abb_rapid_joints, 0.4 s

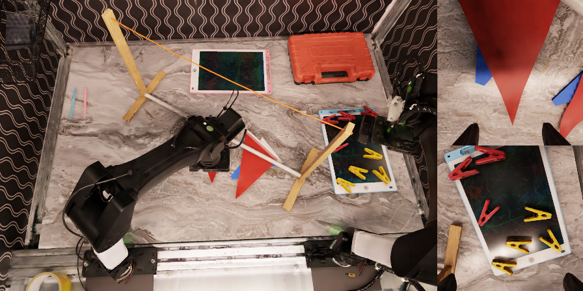R joints -17 79 73 -70 0 1, 265 -389 170, 21 -8 -97, -31 -95 1, 92. L joints -47 107 80 -60 -2 -44, 248 47 73, 6 -1 -100, -6 -100 1, 58. Camera -7 29 866, 37 -1 -93, -4 -100 -1
T_ROB_R: MoveAbsJ [-17.3,79.2,72.6,-69.6,0.2,0.5], vmax, fine, tool0;
T_ROB_R: g_MoveTo 92.2;
T_ROB_L: MoveAbsJ [-47.3,106.7,79.9,-59.6,-1.8,-43.7], vmax, fine, tool0;
T_ROB_L: g_MoveTo 58.2;

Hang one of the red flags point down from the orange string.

T_ROB_R: MoveAbsJ [-17.4,79.1,72.6,-69.7,0.2,0.4], vmax, fine, tool0;
T_ROB_L: MoveAbsJ [-46.9,109.6,81.6,-61.0,-0.8,-44.1], vmax, fine, tool0;
T_ROB_L: g_MoveTo 57.0;
